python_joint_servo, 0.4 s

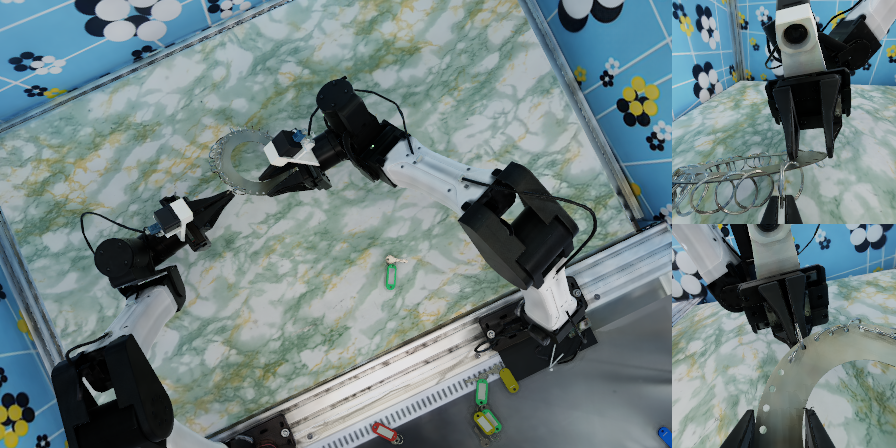R joints 22 131 82 19 -70 -17, 419 35 102, -7 98 -18, 98 4 -19, 27. L joints -3 131 60 73 77 -1, 430 114 106, 17 -99 0, -99 -17 -2, 3. Camera 281 -23 815, 4 -2 -100, -42 -91 0
right.servo_j([0.386, 2.294, 1.440, 0.338, -1.218, -0.299])
right.gripper.move(0.027)
left.servo_j([-0.055, 2.282, 1.042, 1.282, 1.338, -0.017])
left.gripper.move(0.003)

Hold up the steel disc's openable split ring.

right.servo_j([0.387, 2.294, 1.440, 0.338, -1.218, -0.299])
right.gripper.move(0.000)
left.servo_j([-0.055, 2.289, 1.042, 1.284, 1.339, -0.017])
left.gripper.move(0.000)
